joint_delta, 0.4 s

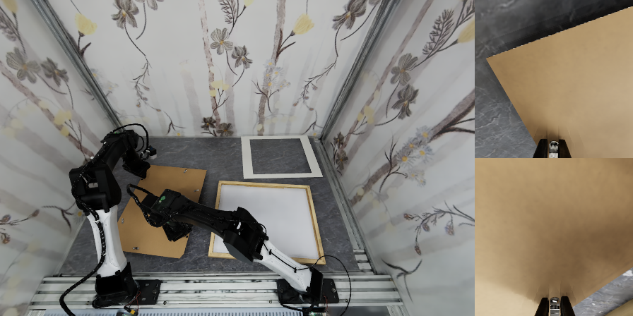R joints 66 144 135 -82 -1 31, 185 138 47, -2 -2 -100, 58 -81 0, 8. L joints 10 137 121 -75 2 35, 458 385 40, -2 -1 -100, -44 -90 2, 8. Camera -60 -60 803, 64 -1 -77, -1 -100 1

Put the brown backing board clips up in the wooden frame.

R502491506500507504492 L502477496497494508492
